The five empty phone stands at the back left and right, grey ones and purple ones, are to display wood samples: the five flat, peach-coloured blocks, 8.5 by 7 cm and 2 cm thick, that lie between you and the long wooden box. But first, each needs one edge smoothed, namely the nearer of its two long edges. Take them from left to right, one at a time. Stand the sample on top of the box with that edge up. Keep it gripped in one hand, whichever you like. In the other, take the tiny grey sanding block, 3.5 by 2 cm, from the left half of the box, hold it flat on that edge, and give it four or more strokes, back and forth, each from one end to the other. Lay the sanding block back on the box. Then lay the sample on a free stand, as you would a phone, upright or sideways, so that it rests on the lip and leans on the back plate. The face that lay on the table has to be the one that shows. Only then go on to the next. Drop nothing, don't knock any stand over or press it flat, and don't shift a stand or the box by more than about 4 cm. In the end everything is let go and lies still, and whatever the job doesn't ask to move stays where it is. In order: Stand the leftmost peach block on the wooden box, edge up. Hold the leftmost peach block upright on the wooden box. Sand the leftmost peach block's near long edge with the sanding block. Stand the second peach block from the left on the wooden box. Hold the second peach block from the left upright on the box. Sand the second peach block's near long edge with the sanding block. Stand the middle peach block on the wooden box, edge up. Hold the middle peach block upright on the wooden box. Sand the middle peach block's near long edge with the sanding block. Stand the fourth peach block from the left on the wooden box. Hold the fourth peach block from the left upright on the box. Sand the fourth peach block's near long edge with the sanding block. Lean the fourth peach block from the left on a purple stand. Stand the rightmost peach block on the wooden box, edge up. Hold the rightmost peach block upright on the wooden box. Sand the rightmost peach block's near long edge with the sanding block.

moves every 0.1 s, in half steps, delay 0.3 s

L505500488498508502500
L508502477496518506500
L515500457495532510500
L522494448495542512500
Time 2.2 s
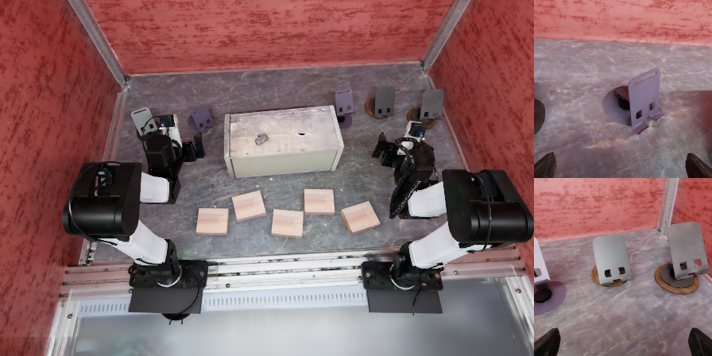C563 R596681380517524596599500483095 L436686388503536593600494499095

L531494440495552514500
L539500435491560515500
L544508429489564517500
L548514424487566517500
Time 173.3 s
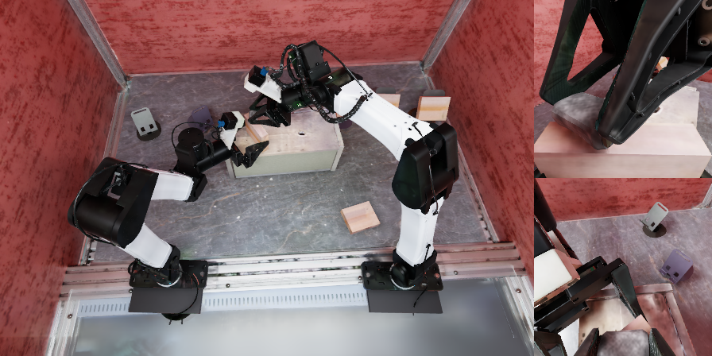C563 R485650378415553502504503600035 L494663371582506557557502418086

R484488519506502504490 L498504500
R484490519506502504490 L500504500
R487488515506502504490 L500504500
R491484511506500504490 L500504500
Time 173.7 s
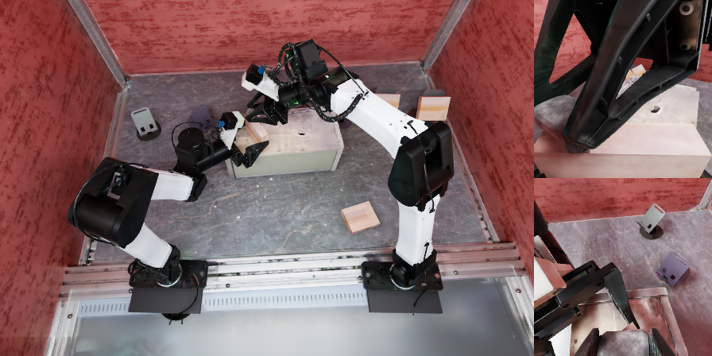C563 R484650379415552503504502600035 L494663371582506557557502418086

R493484508 L498504500
R493484508
R496484506 L500504500
R496484506 L500504498
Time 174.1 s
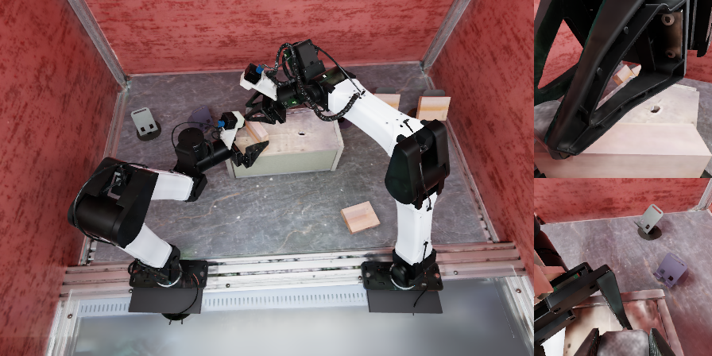C563 R482651381415552503504501600035 L493663371582506557557502418086

R496486504 L500504498
R496488504 L500504500
R498492502 L500504500
R498496500 L500504500
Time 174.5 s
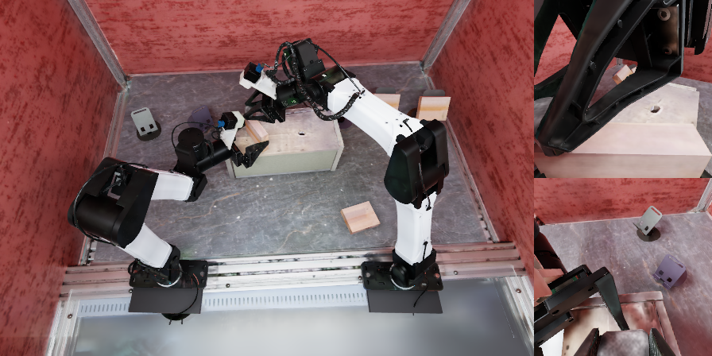C563 R482650381414552503504501600035 L493663371582506557557502418086

L500504500
L500504500
L500504500
R504498494500500500506 L500502498
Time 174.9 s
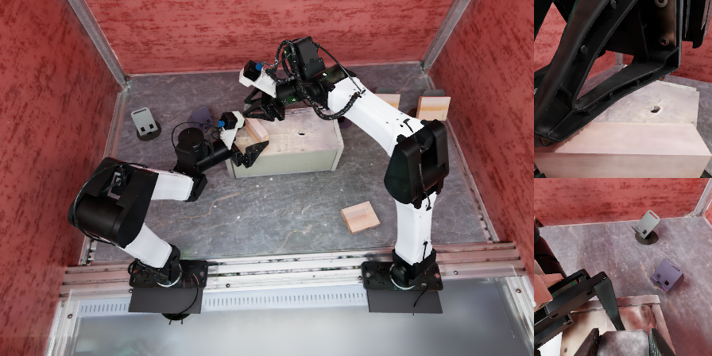C563 R482649382414551504504499600035 L493663371582506557557502418086

R507496491504500502500
R507502491
R509510491
R520498470
R534498451
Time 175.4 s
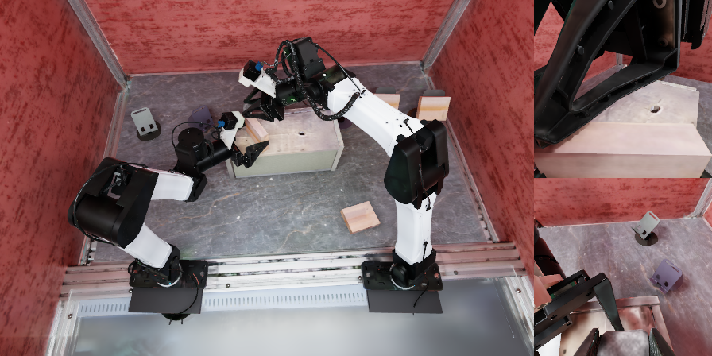C563 R481649382414550504504499600035 L493663371582506557557502418086

R548502428
R555502416
R543502435
R541510435494502496500
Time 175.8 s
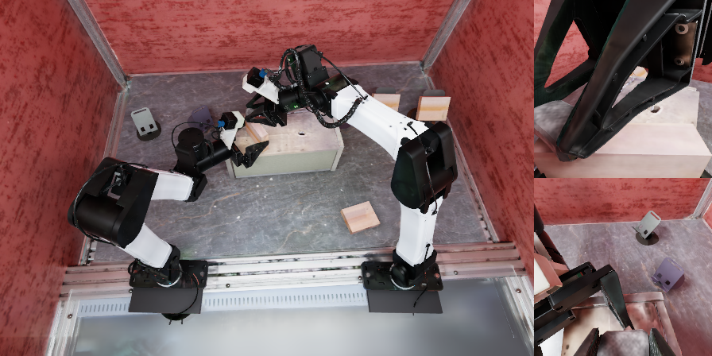C563 R484651379413549505504497600035 L493663371582506557557502418086

R543516433494502496500
R525520464492502493500
R502524500489500491500
R477524538491500491500
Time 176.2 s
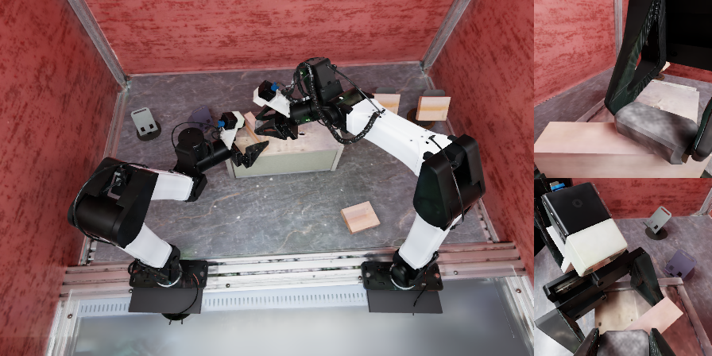C563 R490651369413548505504497600035 L494663371582506557557502418086

R468520554492502493500
R468520556492502493500
R470520556493502491500
R472512554494502494500
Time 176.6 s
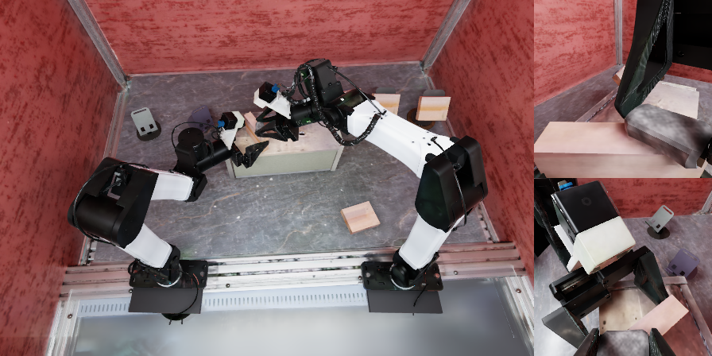C563 R489651370413549505504498600035 L493663371582506557557502418086

R474504550496502494500
R506500504496502496500
R533498462498502496500
R544500445
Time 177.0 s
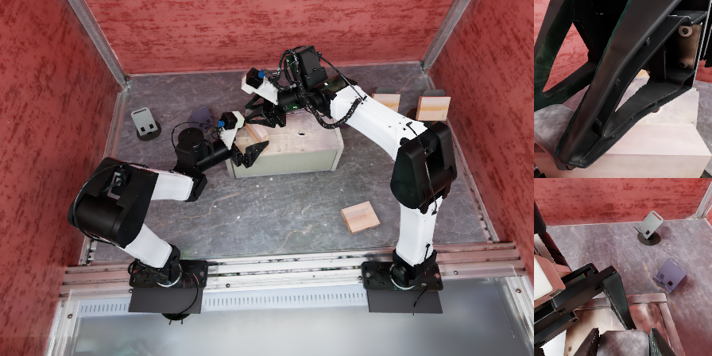C563 R482651380413549505504498600035 L493663371582506557557502418086

R554500428
R554500428
R545500439
R547508438
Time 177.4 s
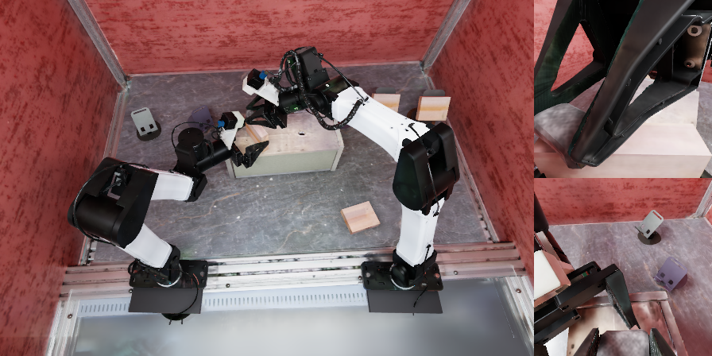C563 R483651378413549505504497600035 L493663371582506557557502418086

R547516436496500496500
R525518466494500496500
R502520504493500491500
R477520538492500493500
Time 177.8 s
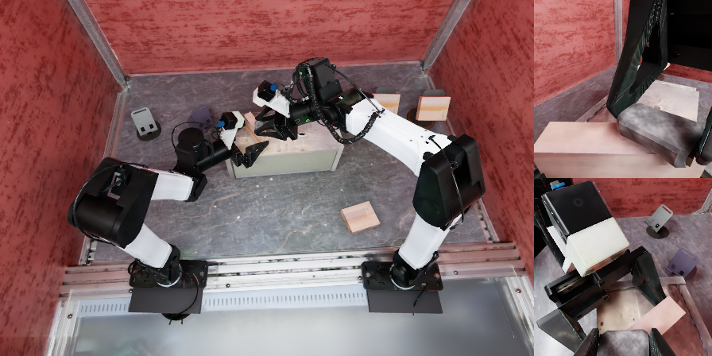C563 R490651369413549505504498600035 L493663371582506557557502418086

R468520554494502494500
R468520556494502494500
R470518556494502494500
R471510556494502494500
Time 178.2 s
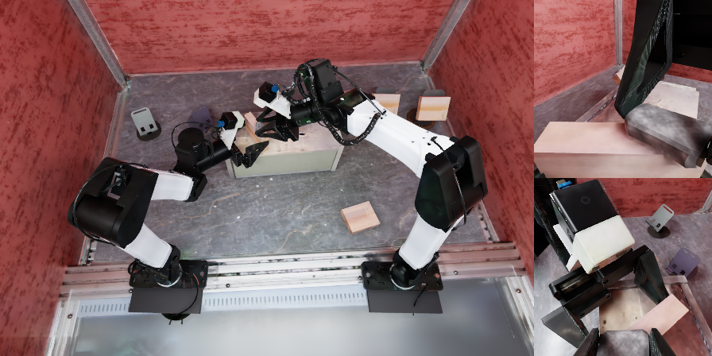C563 R490651369413549504504498600035 L493663371582506557557502418086

R474502552496502494500
R504500506498502496500
R533500462
R545502443
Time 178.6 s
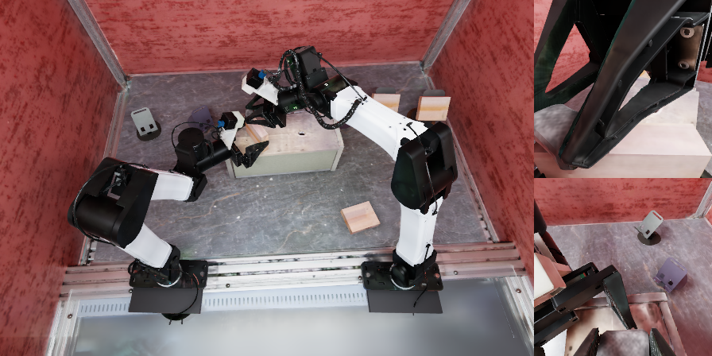C563 R482651380413549505504498600035 L493663371582506557557502418086

R554498428
R554500426
R545500439
R545506437
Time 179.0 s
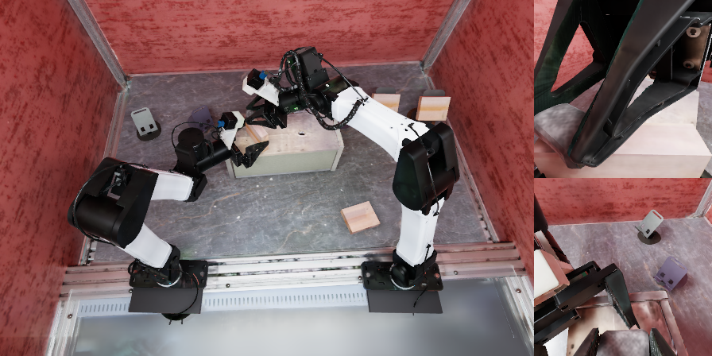C563 R483651379413549505504498600035 L493663371582506557557502418086

R545514435498500496500
R525516466496500494500
R502520504493500491500
R477520538492500493500
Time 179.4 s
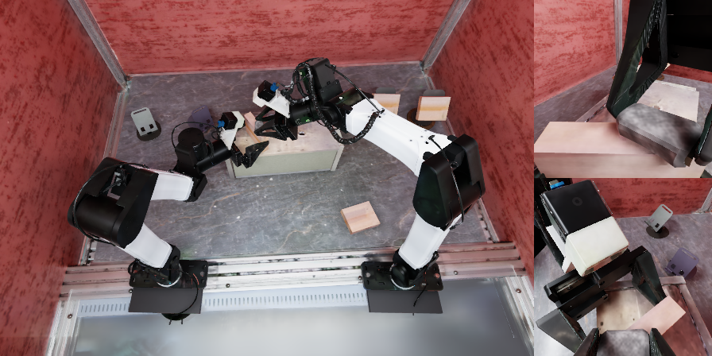C563 R489651370413549505504498600035 L493663371582506557557502418086

R468518556494500494500
R469518558494502494500
R470518556494502494500
R471516556494502494500
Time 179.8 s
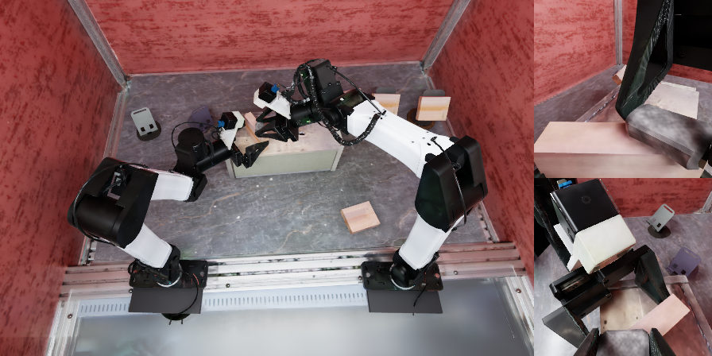C563 R489651370413549504504498600035 L493663371582506557557502418086

R474514552494502494500
R487514535494502494500
R503502516495502492500 L500494500
R516488503494502494500 L500490500
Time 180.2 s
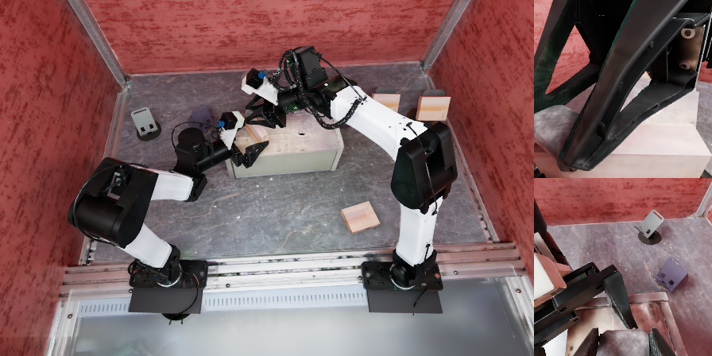C563 R481651380413549504504498600035 L493663371582506557557502418086

R516478501496502494500 L500486500
R516480499 L500482502
R516484499 L500480504
R518490499 L500478506
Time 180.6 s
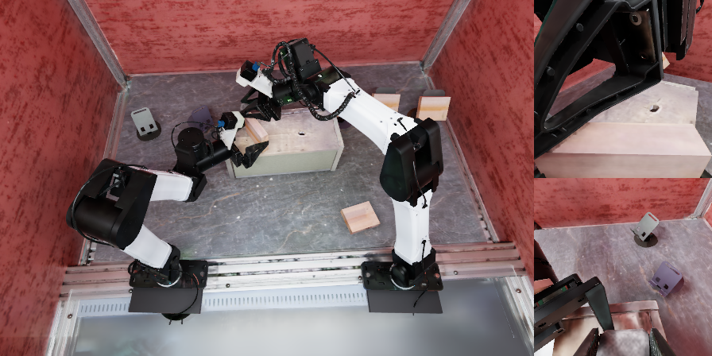C563 R479650383413549504504499600035 L493663371582506557557502418086

R518492501 L502474506
R518492503498500496500 L501472508
R518490505 L501470508
R518496505 L501470510
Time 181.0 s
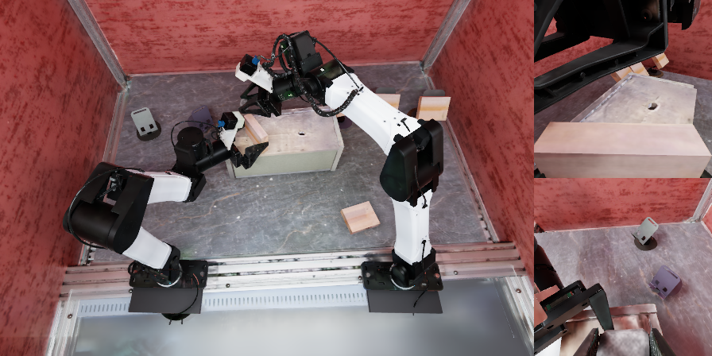C563 R480646383413550504504499600035 L493663370582508556557502418086

R518504503 L501470508
R516510503 L503470508
R514510503 L503470508504500496490
R514508503 L501470510504498494490
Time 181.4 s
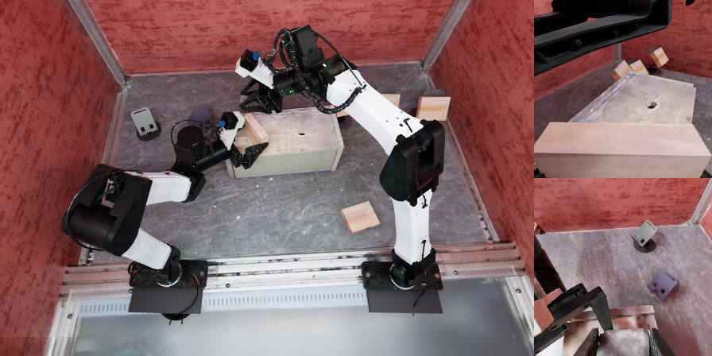C563 R480643383413550504504498600035 L493663370582509556556502417086

R514508505 L501474510504498496490
R512506505 L501474508504498494490
R506504502 L501474508504498494490
L501474508506498494490
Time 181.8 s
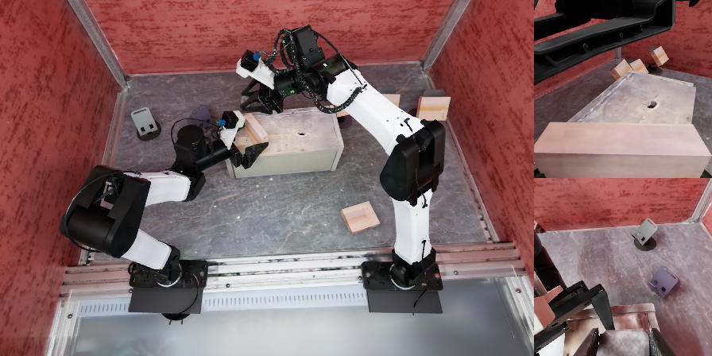C563 R481643383414550504504499600035 L493663370582511556556501417086

R498498496 L501476508506498496490
R498496496 L500476506508498497490
R498496496 L500478506510498497490
R498496498 L500478506510500497490
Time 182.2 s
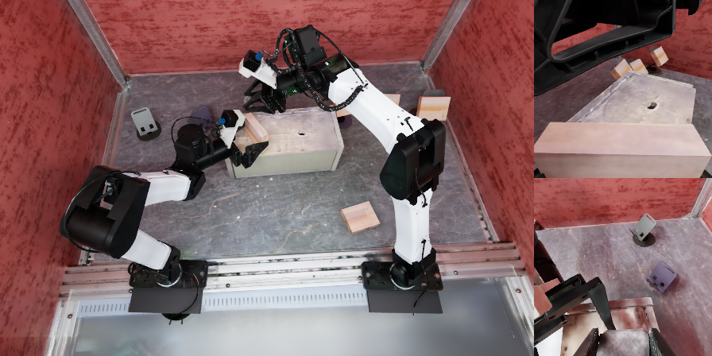C563 R482644384414552504505500600035 L493663370582511556556499417086

R498496498 L500478504510500497490
L500478504510500497490
L502478502510500497490
L502480502510500499490
L502480502510500499490
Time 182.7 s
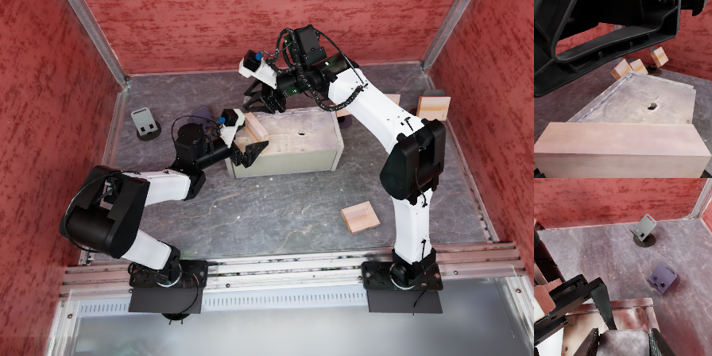C563 R482644384414551504504500600035 L493663371582511556557498418086

L500484504508500499490
L500488502506500498490
L500494500
hold
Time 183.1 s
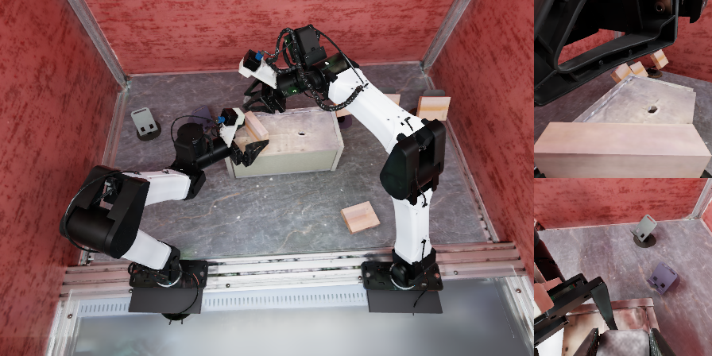C563 R482644384414551504504500600035 L494661371582509556557499418086

hold
hold
hold
R520500500501502492500
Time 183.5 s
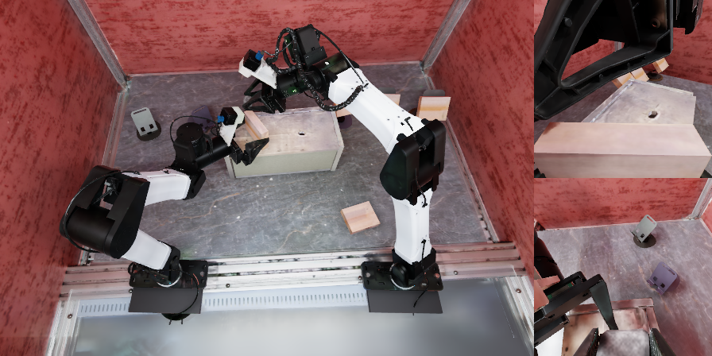C563 R482644384414551504504500600035 L494660371582507556557501418086

R542500499501504482500
R568510501504508474500
R590524507504512470500
R592530505504512470500
R580542504505512488500 L498502500500496502490
R562554505506510504500 L498502500500494500490
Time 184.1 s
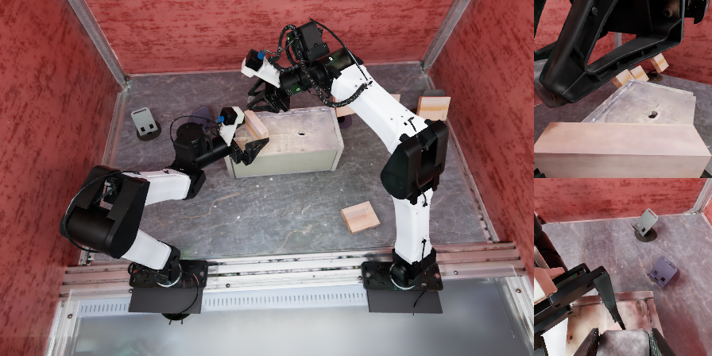C563 R486644383417556504504500600035 L494660371582507556557501418086

R549568512507510517500 L494500502500490500490
R526534522513506519500 L494502502500492500490
R510524529514502523500 L492502499500488500490
R498518530516498525500 L490504499498482500490
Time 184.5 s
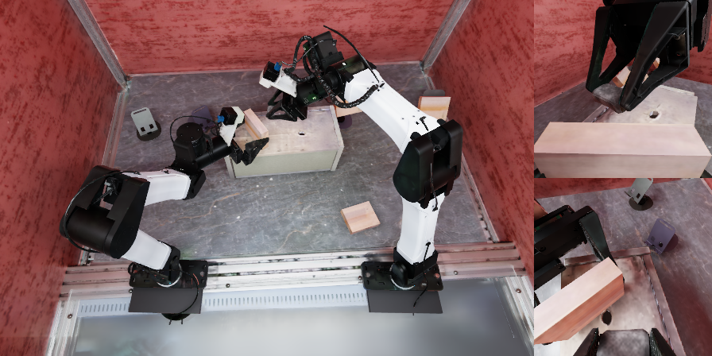C563 R497653383422563506509502600035 L493660371582507557557501418086

R498524522510498521500 L490504497498482500490
R501534516507500515500 L484506499496476500490
R501540512503500510500 L478512502496470500490
R501546508502500506500 L476516502494464500490
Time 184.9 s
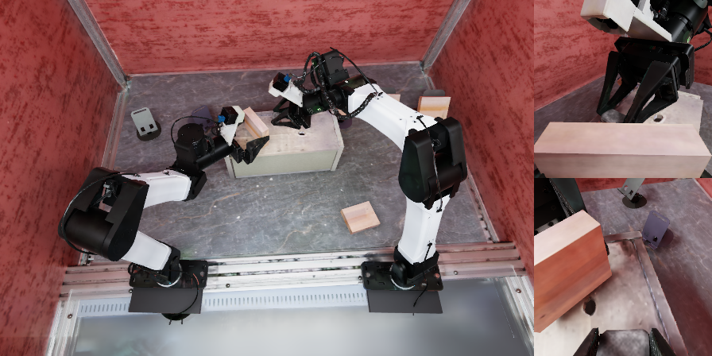C563 R500664386417556508511501599035 L494659372579506561561502421086

R504548506 L474516502492460499490
R506536504 L471516506494458498490
R508524505 L469516508492458497490
R508518503498502502526 L469524508492462497490
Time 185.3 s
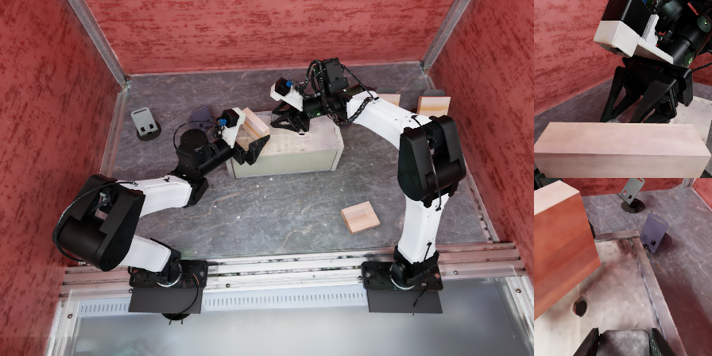C563 R500668388415552509510499600035 L493658371572506569569504428086

R508518503496502500526 L469524508492466497490
R508518501496502500517 L471526506494472498490
R510520501 L476526504496478496490
R508494499 L480528502496486496490
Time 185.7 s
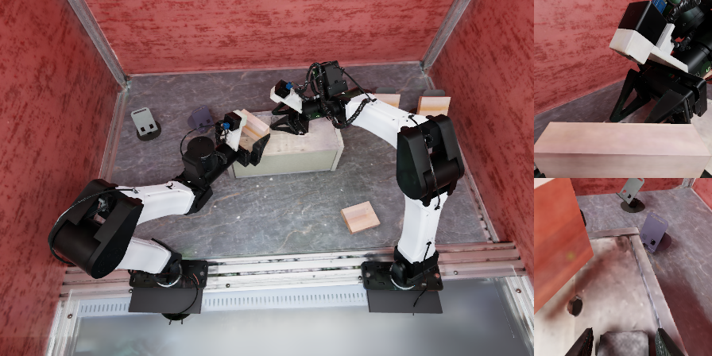C563 R499669388414551509510498600052 L492659372561506579579504439086

R506466498 L484532501496490496490
R506438496 L488532499494494498490
R506418496 L490528497496494498490
R510412497 L490522497496496498490
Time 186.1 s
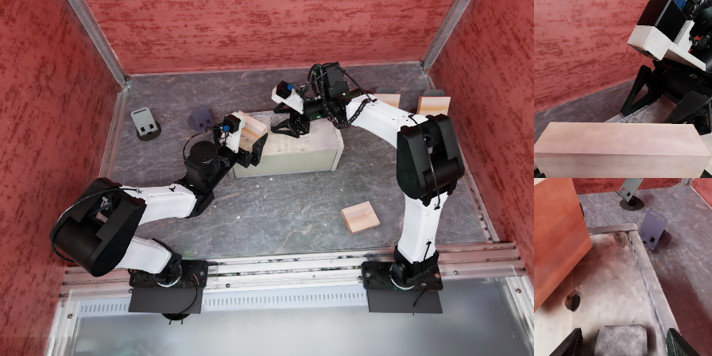C563 R500670388414551510510498599061 L490660373554506584584504446086

R511420491 L490524497496496498490
R515428487 L492522497494496498490
R517432483 L492522497494496498490
R519432485 L492522497494496498490
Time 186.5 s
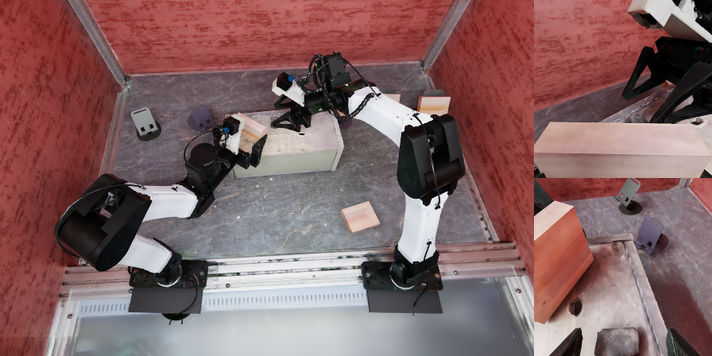C563 R501665389415551509511501599061 L490662373553506585585504447086

R517432487508498503500 L492522497494496498490
R515432487510498503500 L492520497494496500490
R513434487510498503500 L494510498
R513434487510498503500 L496510498
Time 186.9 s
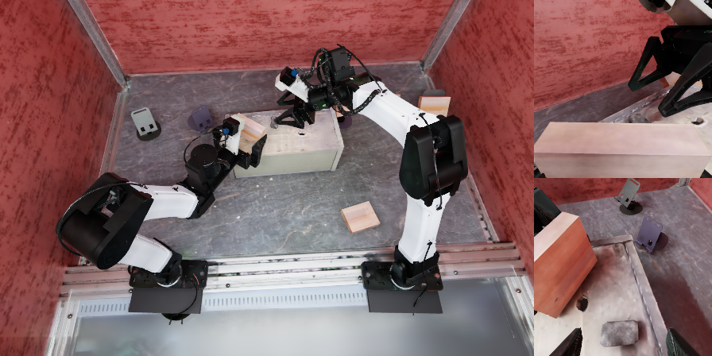C563 R503661389415552508512504599061 L489663373553506585585503447086

R513434487510498503500 L498510498
R509440489510498503500 L500510498
R505444488510496503500 L500510498
R503448488510496503500 L500510498
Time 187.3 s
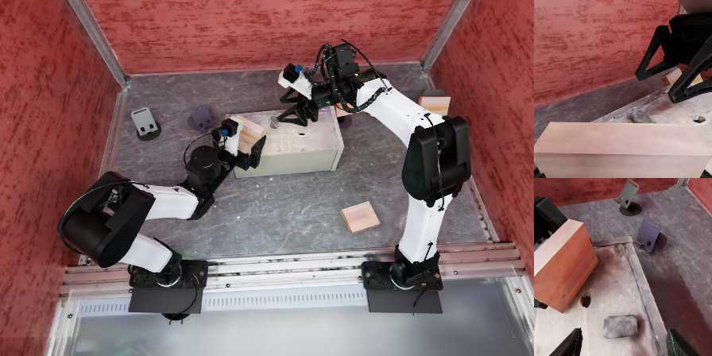C563 R505659389415552508512504599061 L489663373552506585585502448086

R503450488512496503500 L500510498
R503454490510498503500 L500510498
R503456490510498503500 L500510498
R503458492510498503500 L500510498
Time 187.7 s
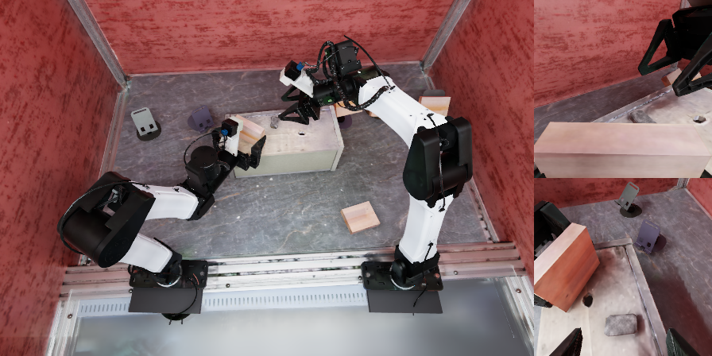C563 R505657389415552508512504599061 L489663373552505585586502448086

R502468494508498503500 L500510498
R500486498 L500510498
L500510498
R500510500 L500508498
